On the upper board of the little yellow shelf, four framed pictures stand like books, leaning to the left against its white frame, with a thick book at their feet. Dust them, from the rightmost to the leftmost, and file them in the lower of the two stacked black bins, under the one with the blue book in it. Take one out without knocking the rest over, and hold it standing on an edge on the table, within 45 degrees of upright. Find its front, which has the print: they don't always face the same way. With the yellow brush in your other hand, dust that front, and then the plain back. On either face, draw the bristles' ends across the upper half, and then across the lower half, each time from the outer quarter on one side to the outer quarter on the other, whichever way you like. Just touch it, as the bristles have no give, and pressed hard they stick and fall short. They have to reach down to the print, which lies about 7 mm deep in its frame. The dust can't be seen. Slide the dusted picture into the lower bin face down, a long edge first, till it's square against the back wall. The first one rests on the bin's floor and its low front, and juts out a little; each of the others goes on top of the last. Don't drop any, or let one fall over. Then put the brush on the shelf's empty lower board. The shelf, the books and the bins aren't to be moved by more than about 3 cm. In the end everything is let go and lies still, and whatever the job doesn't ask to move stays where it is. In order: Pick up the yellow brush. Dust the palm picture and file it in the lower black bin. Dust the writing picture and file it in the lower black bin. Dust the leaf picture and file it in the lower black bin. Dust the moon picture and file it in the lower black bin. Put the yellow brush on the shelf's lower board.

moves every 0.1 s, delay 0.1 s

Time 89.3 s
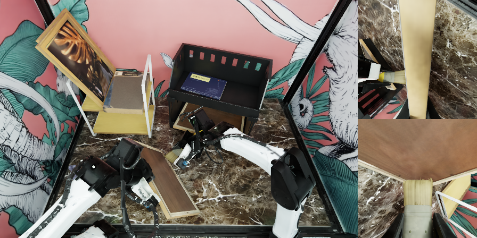C550 R500689370439579512430440538037 L479672331544585529427552456014

R478509535501497503490 L499502501
R477508522501497503490 L499502501
R478507509500497502490 L499502501
R483500493500498502490 L499502501
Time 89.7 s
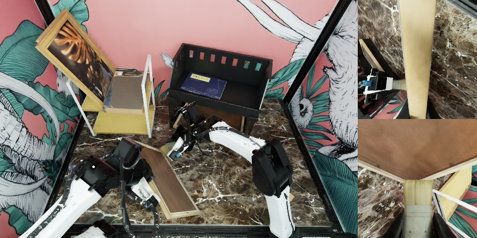C550 R494695380439578512430439537037 L479672331544585529427552456014

R485494484500498503490 L499502501
R495491472500499503490 L499502501
R507491464 L499502501
R516491456 L499502502
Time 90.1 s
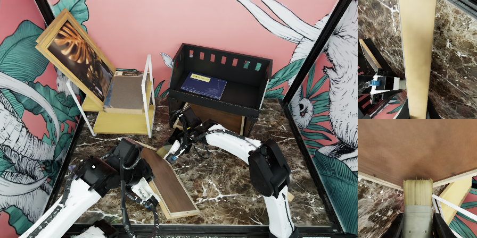C550 R491697377438578512430439537037 L479672331544585529427552456014

R517492453 L499502502
R518495454 L499502502
R519497455 L499502502
R519498454499497501490 L499502501
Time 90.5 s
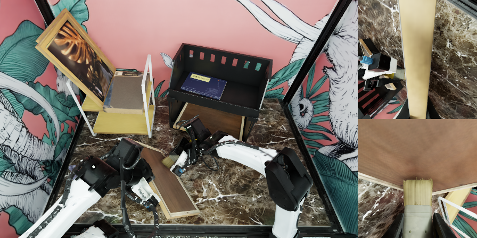C550 R498696365438577514431438537037 L479672331544585529427552456014

R519498453498497501490 L499502502
R520498452498497501490 L499502502
R521500452497497501490 L499502502
R521501452497497501490 L499502502
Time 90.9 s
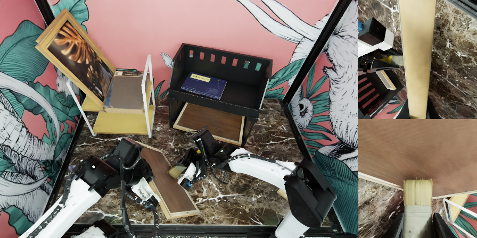C550 R506696353438577515431437536037 L479672331544585529427552456014

R521502452496498501490 L499502502
R522503452496498501490 L499502502
R523505452496498501490 L499502502
R523506453496497500490 L499502502
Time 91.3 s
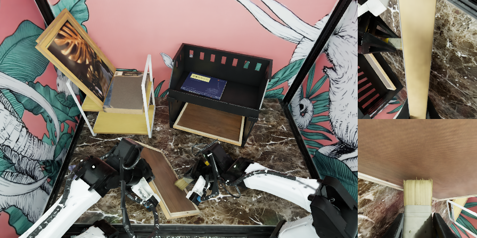C550 R513696340437576516431436535037 L479672331544585529427552456014

R523507454495497500490 L499502502
R521504464495497499490 L499502502
R519502473494498499490 L499502501
R520492488494498498490 L499493501
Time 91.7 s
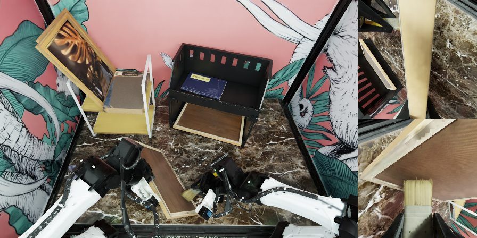C550 R520696330436575516432435534037 L479672331544585529427552456014

R521482501496498499490 L499483501
R529475507497501499490 L499469501
R532470510499502500490 L498457500
R537473504499505500490 L498450502505495498490
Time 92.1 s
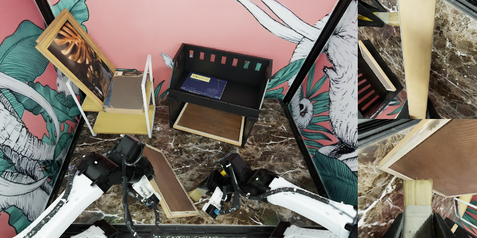C550 R527693332438577515432438539037 L479670332541587525424548456014

R540478499499507499490 L498446506509491496490
R543483496498510498490 L504445516517485493490
R543485495497512498490 L509444526522480491490
R544488496496515498490 L515447533525476488490
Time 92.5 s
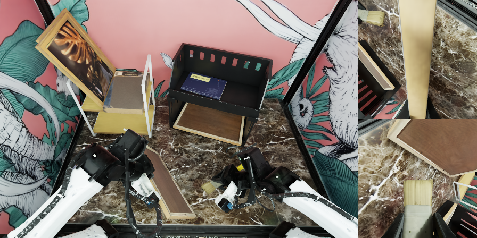C550 R539686334441577523437438546037 L479664329535590524423543453014

R544490495496516499490 L520446539528473484490
R544490496495518499490 L530445543531471478490
R543490497495520500490 L538445544532470474490
R540489497494521501490 L544451542532470470490
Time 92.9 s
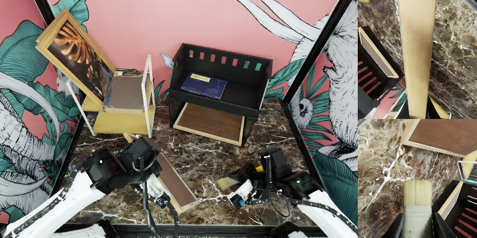C550 R554682336447578534447438559037 L484661331530586541428549450014

R538486497495522503490 L546456541530469468490
R536484497495522504490 L546459539530469466490
R534483497495521505490 L547458537531469464490
R530482495494519506490 L545458534531470463490
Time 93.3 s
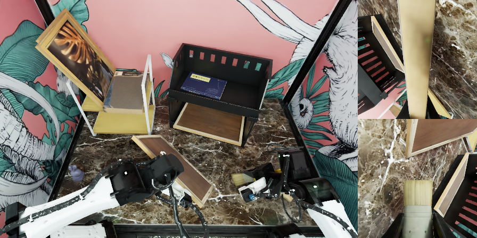C550 R568679337457578545465440572037 L497666334529576558439562450014

R525483494495516506490 L542457532530471462490
R514486493496510506490 L530451530526475464490
R508488492496507506490 L525448528524477465490
R506489492497506506490 L521447526523479467490
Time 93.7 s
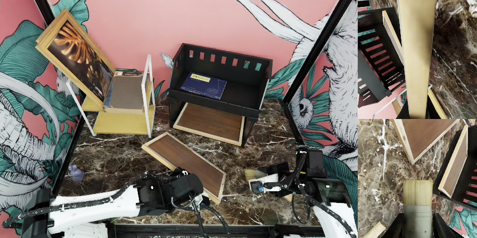C550 R577676337464579550482442579037 L508673336528563572451574454014

R506488493498505505490 L520449523521481469490
R505490494498505505490 L517453521519482471490
R501491494499502504490 L511450520517484473490
R499492495499501504490 L509448519516484473490
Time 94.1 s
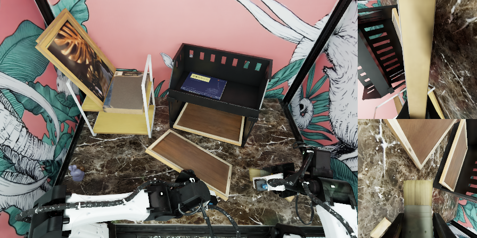C550 R580674337466579551490443582037 L514675337528555579460581458014

R499492495499501504490 L509448518515485473490
R500491496499501503490 L509450517515486474490
R501492496499501503490 L509453516514486475490
R500492496499501503490 L508454516514486475490
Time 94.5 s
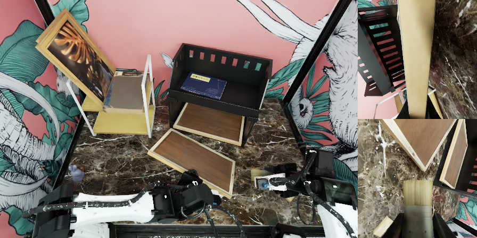C550 R581674336466579551493444582037 L516676338528551582464584460014

R500493496499501503490 L508453516514486475490
R498494497500499503490 L505450516513487476490
R497494497500499503490 L503448516512487477490
R496495497500498503490 L502447516512487477490
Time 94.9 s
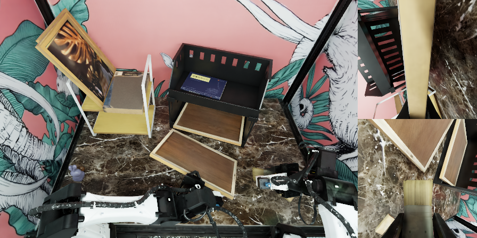C550 R582673336467579552495444583037 L518678338528548583466586461014

R496495497500498503490 L502447516511487477490
R496495497500498503490 L502448516511488477490
R497495497 L502448516511488478490
R497497498 L502450515511489479490
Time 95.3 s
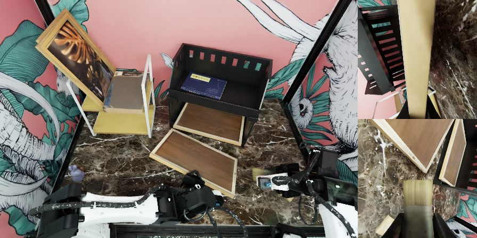C550 R582672336466579552495444583037 L518677338528547584469587462014

R498499499 L501454513510490481490
L500461510508492485490
L499473507506494489490
L499486505503497494490
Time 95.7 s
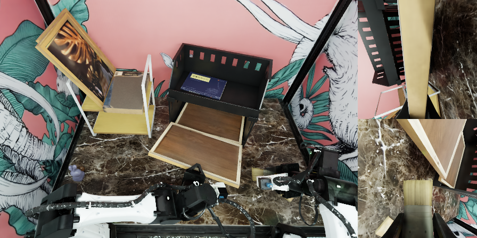C550 R581672335464578551495444583037 L519667340528537589484593467014

L499498502
L500504500
L500505499
L500505499
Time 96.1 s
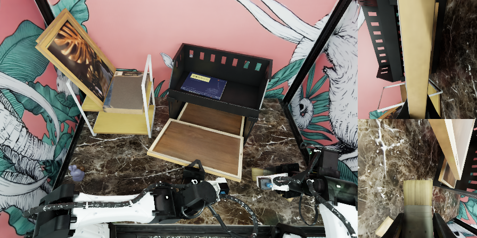C550 R581672335464578551495444583037 L519664341527533591490594469014

L500505499
L500505499
L500505499
L500505499
L501505499
L501505498
L500504499
L500504499
L499503499
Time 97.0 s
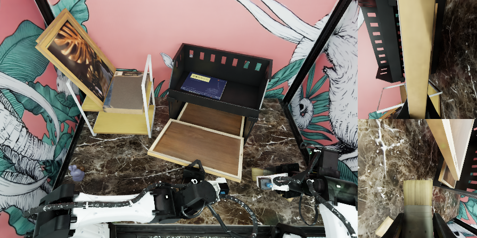C550 R581672335464578551495444583037 L519664341527534590489594468014

L499502499
hold
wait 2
L507496507501501499490
L514492513501503497490
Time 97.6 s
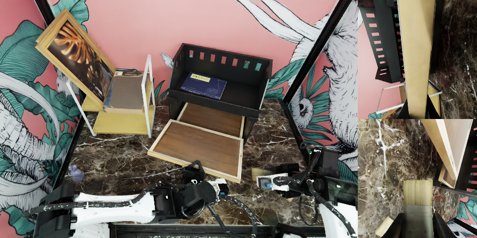C550 R581672335464578551495444583037 L519665341527534590488594468014

L520493526502504495490
L526494536503504493490
L526494529503503493490
L528496529503504493490
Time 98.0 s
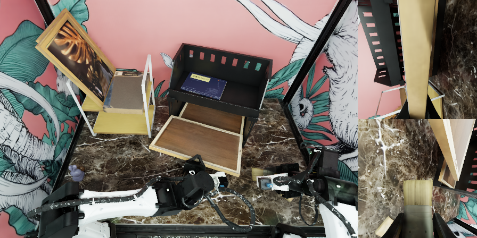C550 R581672335464578551495444583037 L520667349527535590487594468014

L530494531504505491490
L532493536504505489490
L530494541504503490490
L530494542505504490490
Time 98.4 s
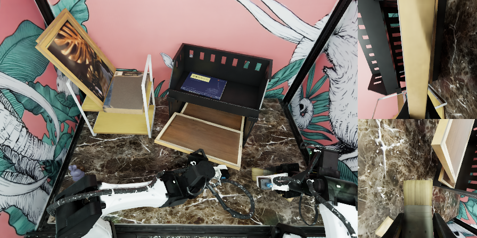C550 R581672335464578551495444582037 L523672358527535589485593468014

L532493542505504489490
L532494543506504489490
L531495543506504490490
L530494543506504490490
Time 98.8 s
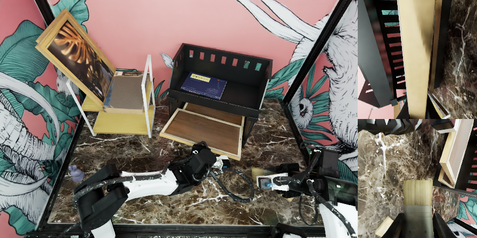C550 R581672335464578551495444582037 L527678371527536589485593467014

L530494543506504490490
L530494544506504490490
L530494544506505490490
L529496544506505491490
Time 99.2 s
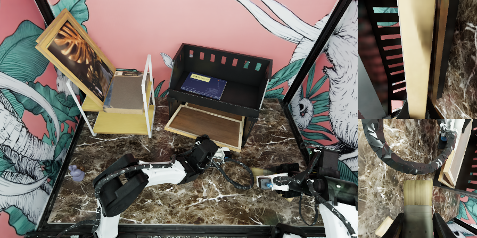C550 R581672335464578551495444582037 L531684383527536589485593467014

L529497544506504491490
L527494538506504491490
L526495535507504490490
L524497533508504490490
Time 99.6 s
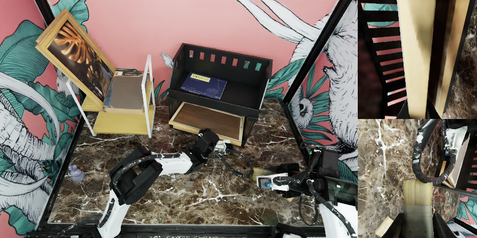C550 R581672335464578551495444582037 L535690395527536589486593467014

L522502528509504491490
L519505522509504491490
L514512513506504495490
L512518508502504498490
